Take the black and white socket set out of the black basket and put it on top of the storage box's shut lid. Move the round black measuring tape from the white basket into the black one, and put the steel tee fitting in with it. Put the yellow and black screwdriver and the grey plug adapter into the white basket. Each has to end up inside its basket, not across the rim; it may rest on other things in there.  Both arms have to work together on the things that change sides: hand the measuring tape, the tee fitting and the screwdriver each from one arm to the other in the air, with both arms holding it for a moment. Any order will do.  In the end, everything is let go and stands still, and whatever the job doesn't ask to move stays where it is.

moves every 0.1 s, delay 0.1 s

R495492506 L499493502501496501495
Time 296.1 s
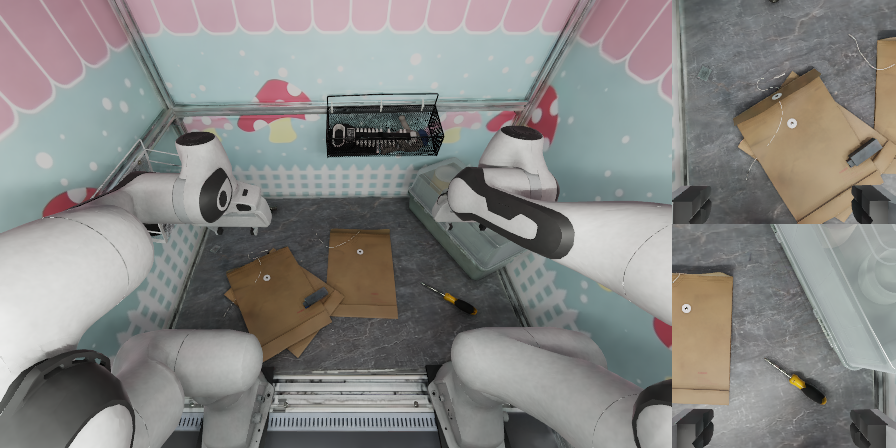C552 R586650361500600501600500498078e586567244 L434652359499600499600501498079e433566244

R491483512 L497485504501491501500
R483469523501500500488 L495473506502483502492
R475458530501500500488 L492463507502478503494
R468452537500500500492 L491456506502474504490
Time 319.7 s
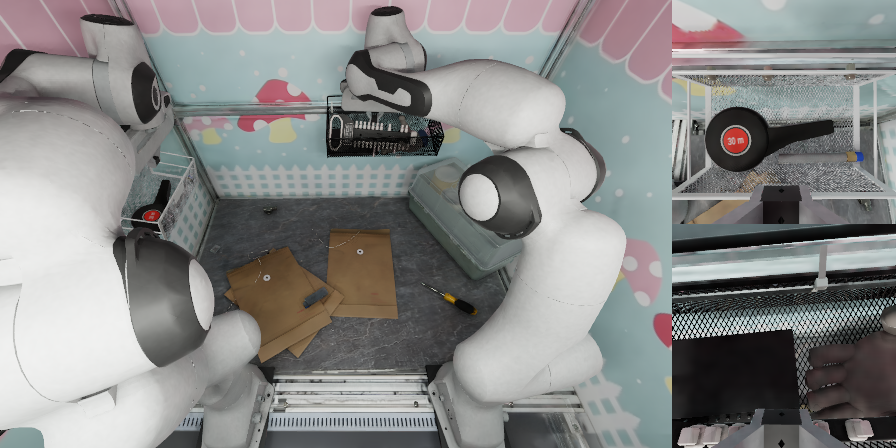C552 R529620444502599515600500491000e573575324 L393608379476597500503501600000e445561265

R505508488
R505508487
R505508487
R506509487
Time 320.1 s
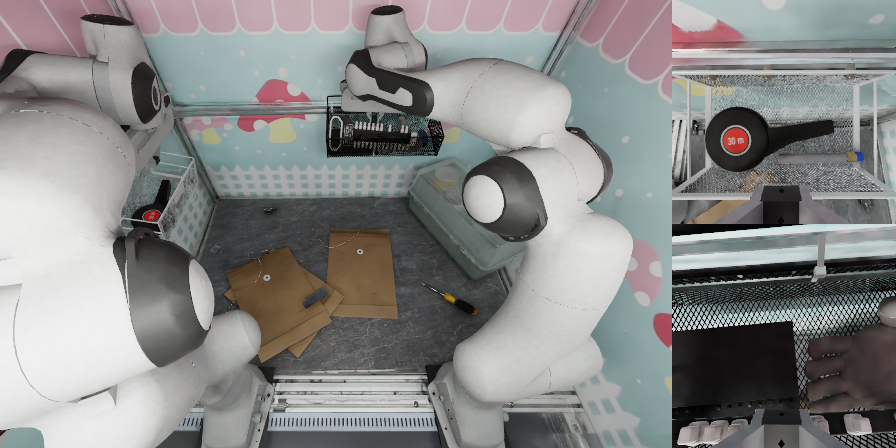C552 R529620441502599515600499491000e573573322 L393608379476597500503501600000e445561265

R506509487
R506510488
R506510489
R506511490
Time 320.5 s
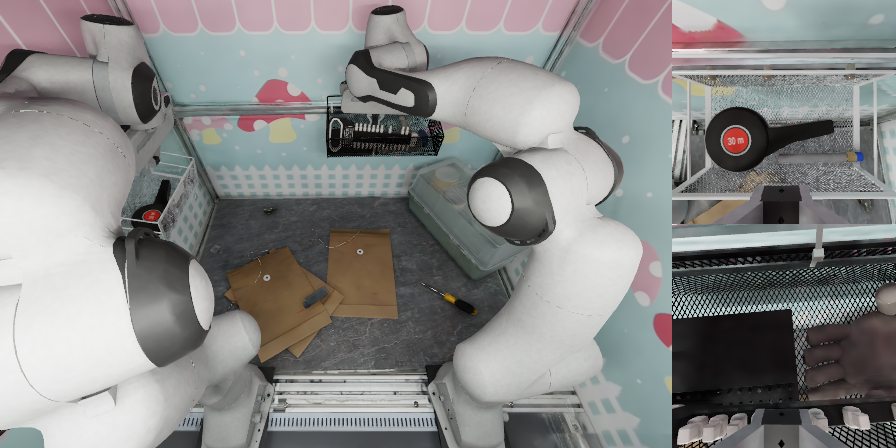C552 R529619437502599514600499491000e573571319 L393608379476597500503501600000e445561265

R506511491
R506511495
R505511498
R505511501502502501500
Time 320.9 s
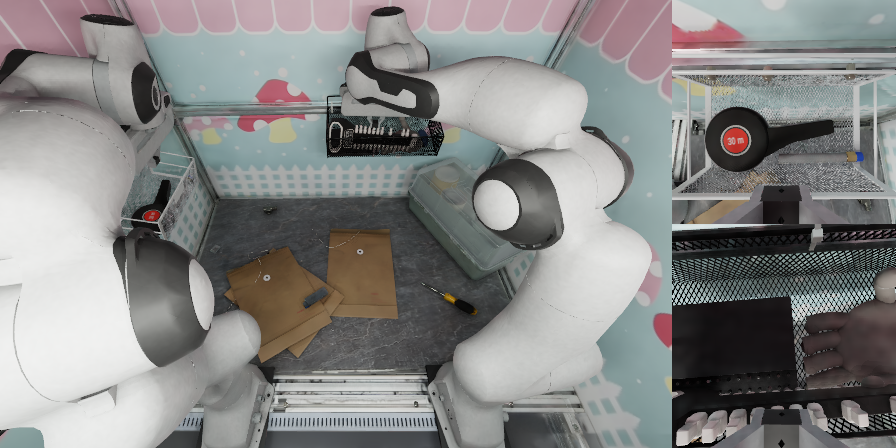C552 R529619434503599513600498492000e574570317 L393608379476597500503501600000e445561265

R505510503503502501500
R505510504503502501500
R505510505503502501500
R505510505502502501500
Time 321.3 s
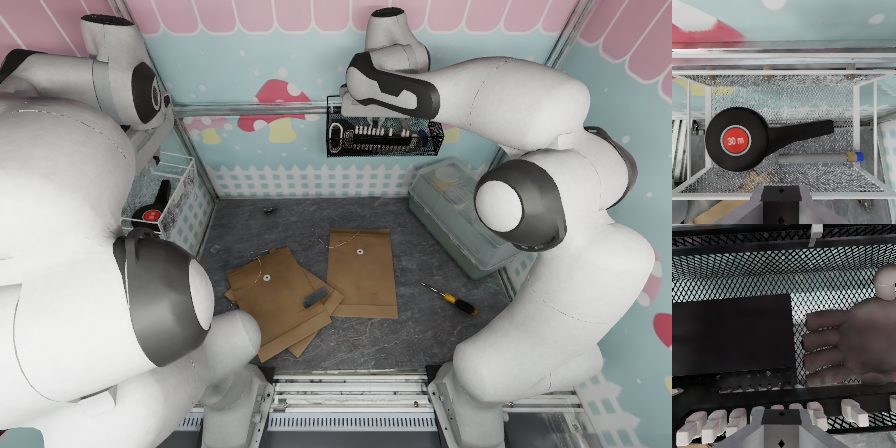C552 R529619434502599513600499492000e574569316 L393608379476597500503501600000e445561266

R505510504
R505510504
R505510504
R505510504
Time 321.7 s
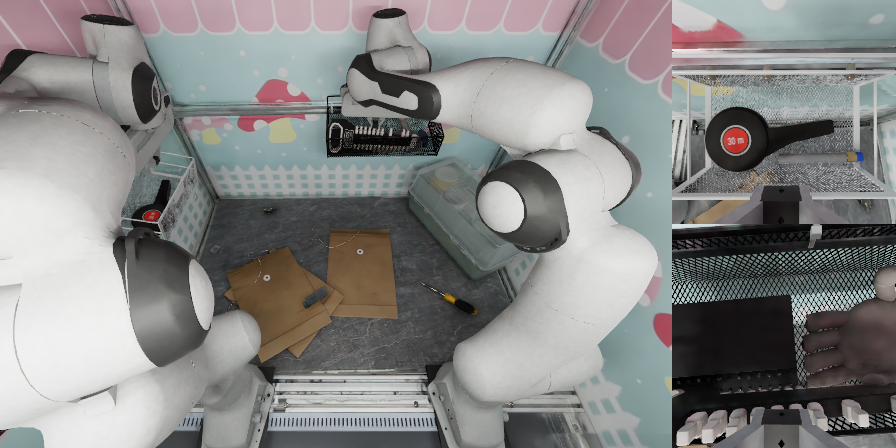C552 R529619434502599514600500492000e574569315 L393608379476597500503501600000e445561266

R505510504
R505510504
R505500503
R505489501
R504478500501504500514
R504466498501506500506
R502468499501513501507
R499473500502519502500
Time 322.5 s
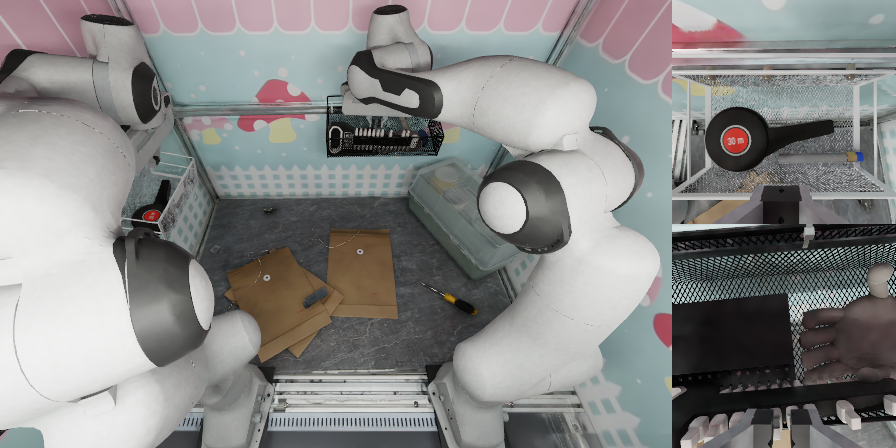C552 R530617432502599514599499489005e574569314 L393608379476597500503501600000e445561266

R496482502502524503511
R494489502502526504507
R494492502501527504510
R495493503501527504506
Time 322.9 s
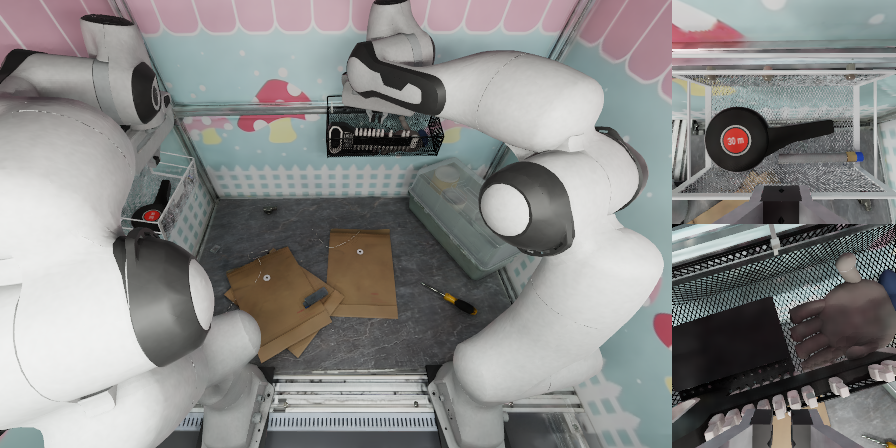C552 R529613431502599514594503467011e574568313 L393608379476597500503501600000e445561266

R496493503502528503510
R496493503502528503506
R496494503502528503510
R496494503502528503506
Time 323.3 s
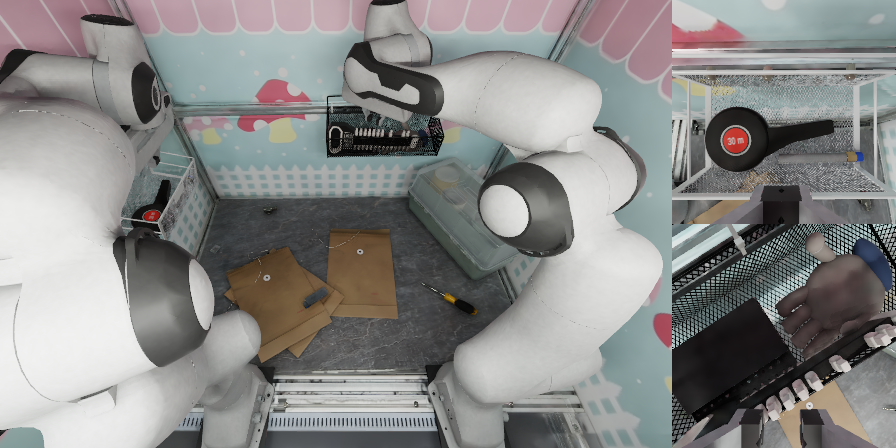C552 R527613431502599514582506443021e574568313 L393608379476597500503501600000e445561266

R497495503502528503510
R497495503502528503506
R497496503502527503510
R496496502502527504506
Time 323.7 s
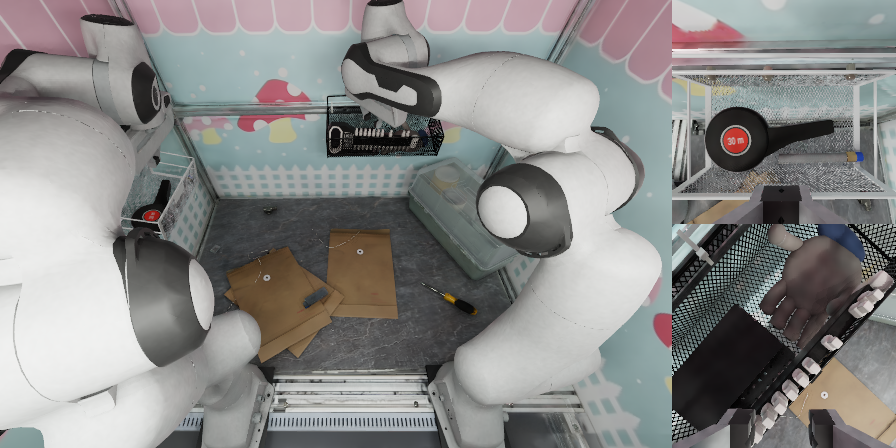C552 R526614430502599514563509423031e573568313 L393608379476597500503501600000e445561266

R496496502502528504510
R496496502502528504506
R496496503502528503510
R496495503502528503506
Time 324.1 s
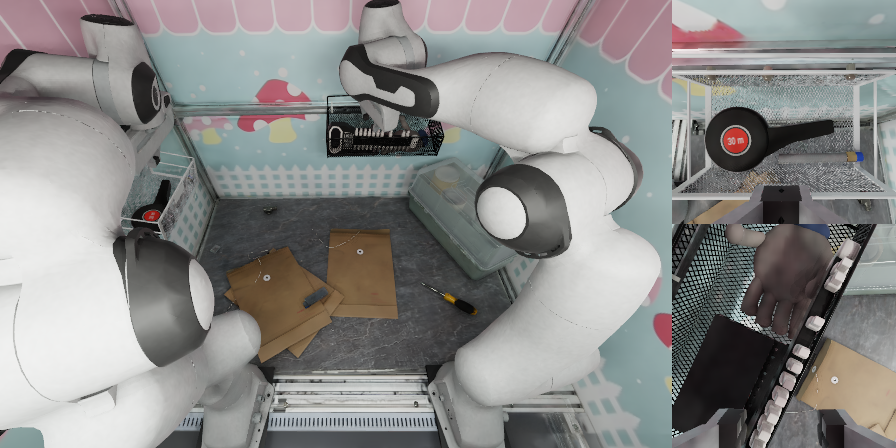C552 R525614429502599513539511409041e573568313 L393608379476597500503501600000e445561266

R496496503502527503510
R496496503502527503506
R497496503502523503507
R498496503502520503500
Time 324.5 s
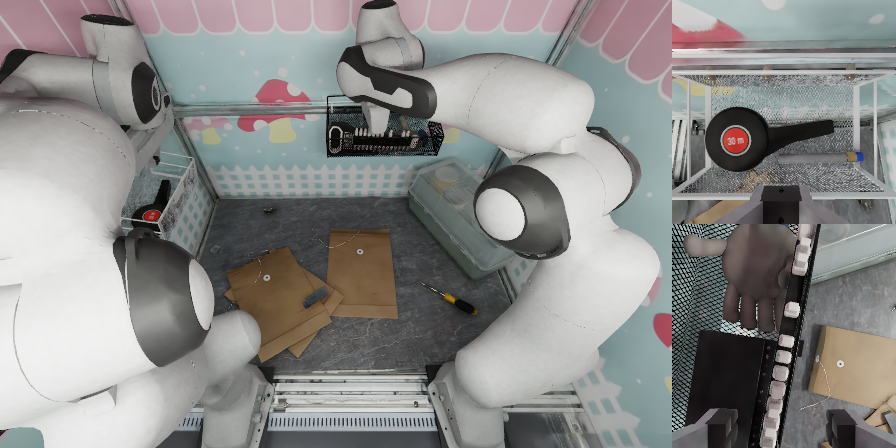C552 R523615429503599513513512402051e572568313 L393608379476597500503501600000e445561266

R499495504502513502500
R500494505502508501500
R500494505503505500500
R500494505503503500500
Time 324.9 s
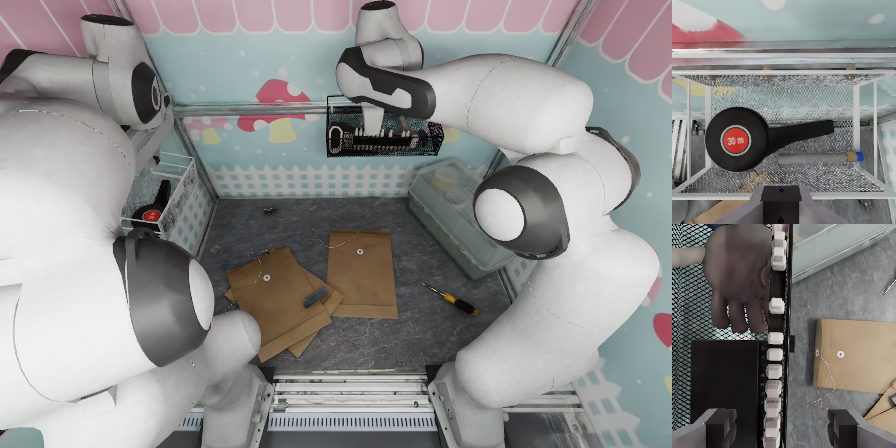C552 R523615428502599512501512401052e572568313 L393608379476597500503501600000e445561266

R500494505503503500500
R500494505503502500500
R500494504
R500494503
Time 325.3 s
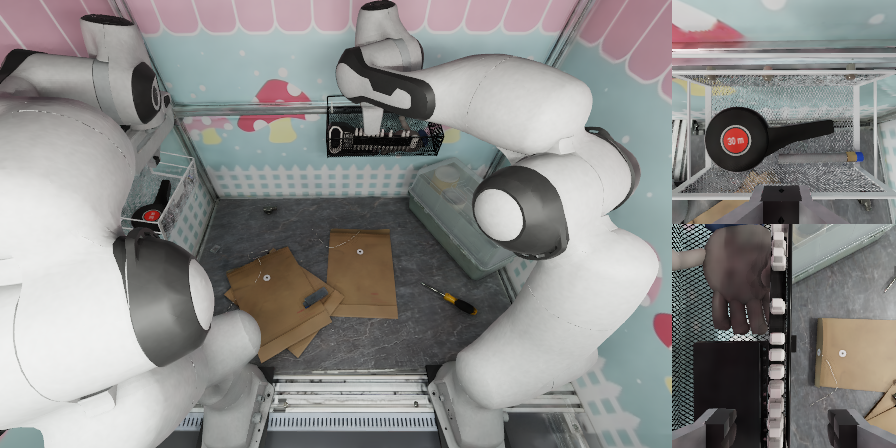C552 R523615429503599513499513401052e572568312 L393608379476597500503501600000e445561266

R500495502
R500496501
R500497501
R500499502
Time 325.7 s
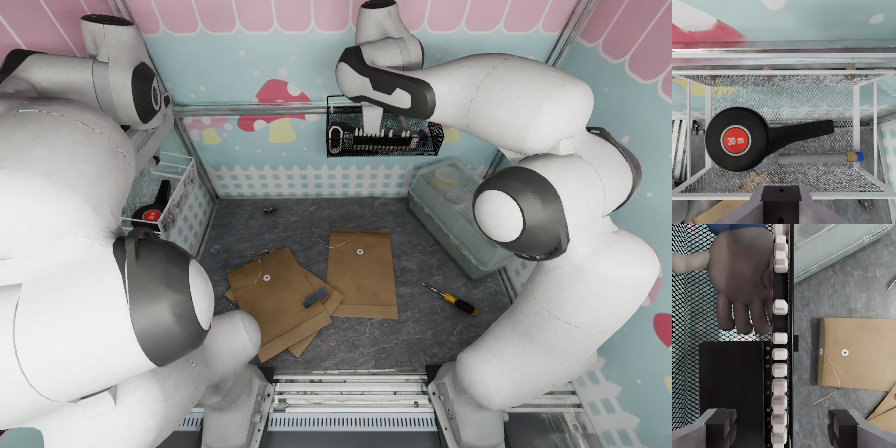C552 R523614429502599515499515401052e572568312 L393608379476597500503501600000e445561266

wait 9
R500507503
R500514504
R500518505
R501520505
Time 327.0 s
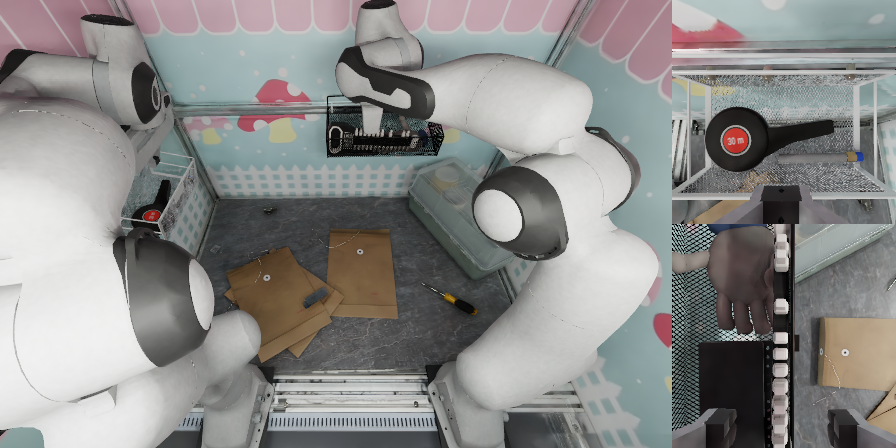C552 R523615430502599514499514401052e571568313 L393608379476597500503501600000e445561266

R501519504
R502515502
R503513500
R503512500
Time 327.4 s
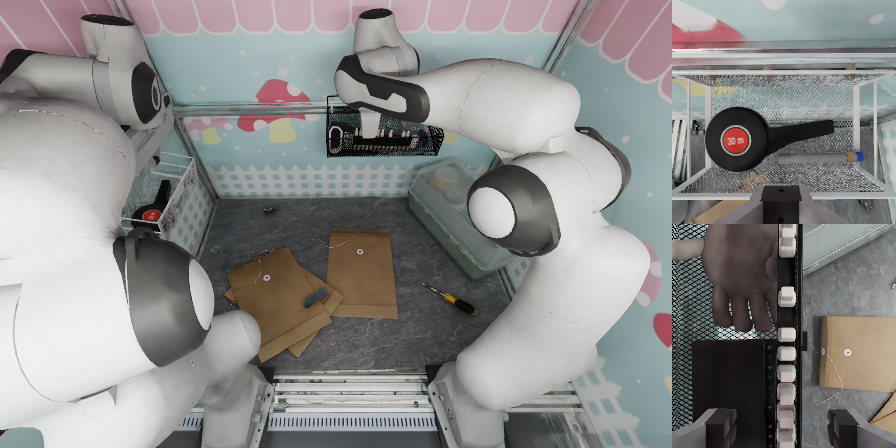C552 R522619431502599514499514401052e571569314 L393608379476597500503501600000e445561266

R503512499
R503513500
R503512499
R503510499e496498495
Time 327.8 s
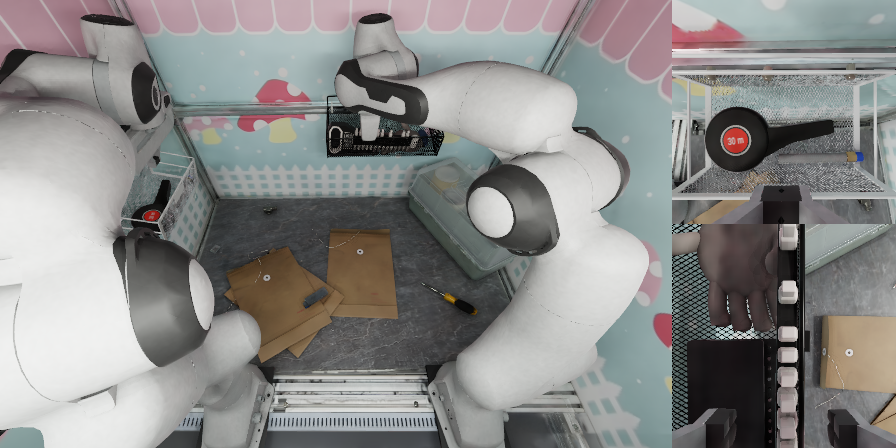C552 R522621432502599514499514401052e571570315 L393608379476597500503501600000e445561266

R503507499e496498494
R502505498
R499505496
R500505496
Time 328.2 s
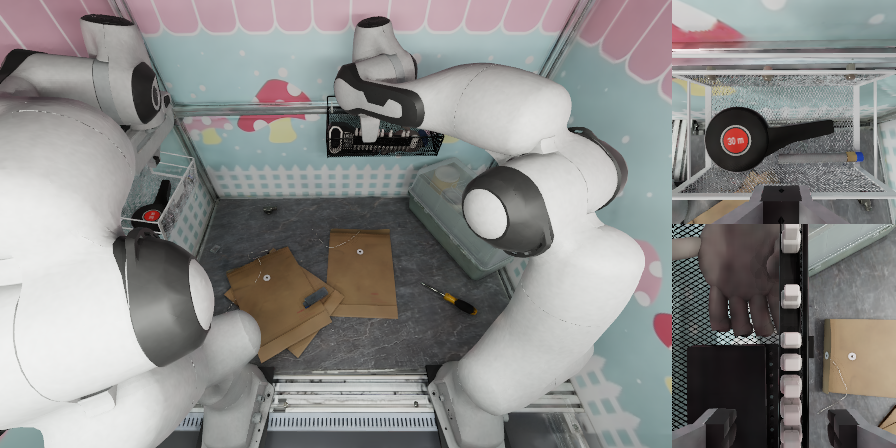C552 R523622432505599515498515401052e569570314 L393608379476597500503501600000e445561266

R501504496
R502502496
R501499496
R501497496
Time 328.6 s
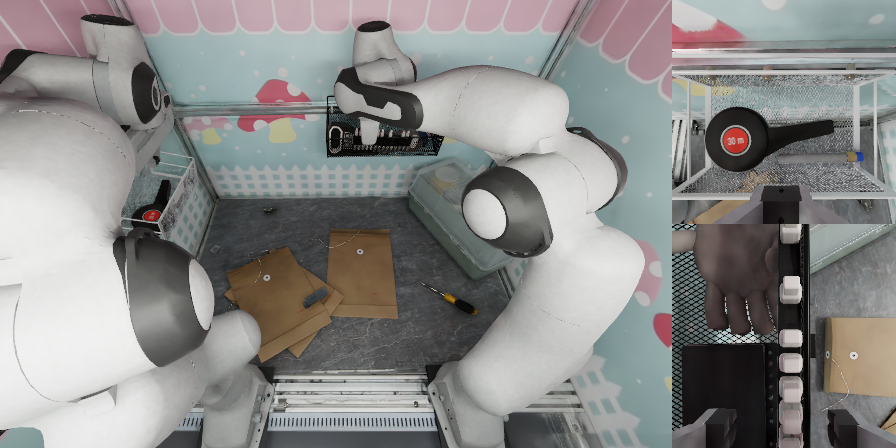C552 R523624433504599515498515401052e569570314 L393608379476597500503501600000e445561266

R500496496
R500497496
R500498497
hold
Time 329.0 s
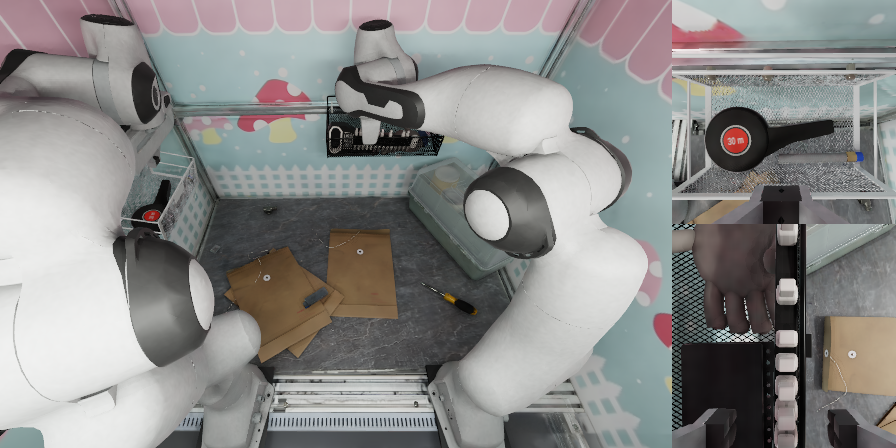C552 R523623432503599515499515401052e570569313 L393608379476597500503501600000e445561266

hold
hold
hold
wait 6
R500500502500500500460
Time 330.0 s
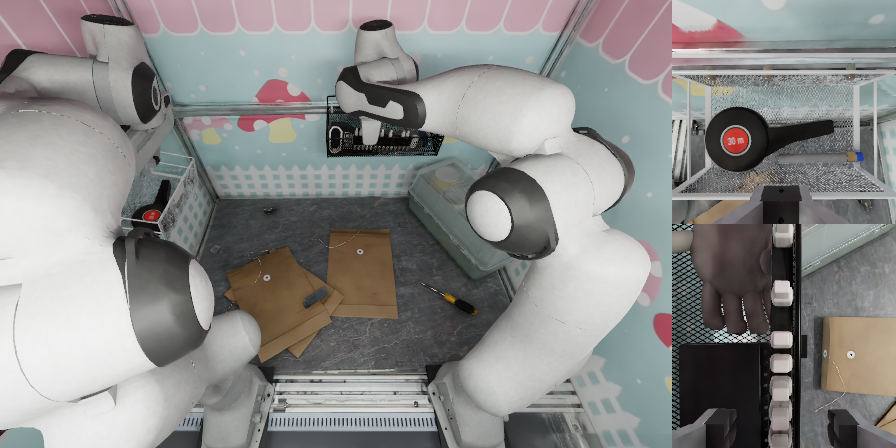C552 R523623431503599515499515401052e570569313 L393608379476597500503501600000e445561266

R500500501500500500460
R500500501500500500462
R500500501500500500484
R499501500499500500486
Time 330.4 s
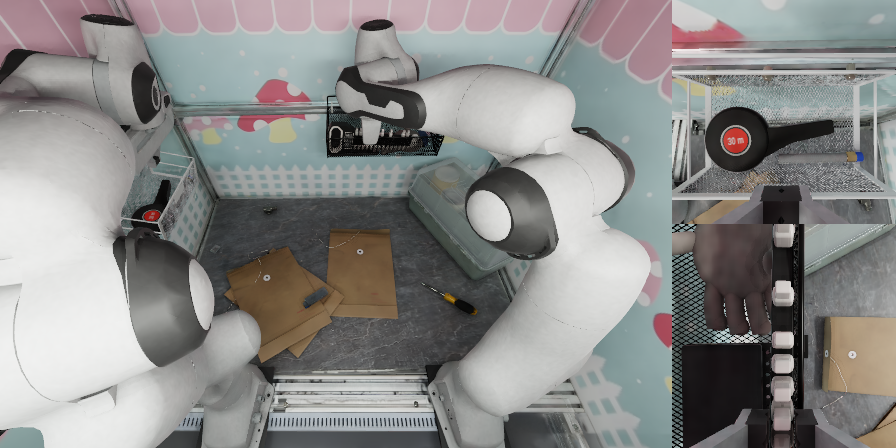C552 R523623432503599515499515401014e570569313 L393608379476597500503501600000e445561266

R499501500499500500486
R499501500499500500486
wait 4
R499497503
R499492506
R499481506
R499469507
R498451505
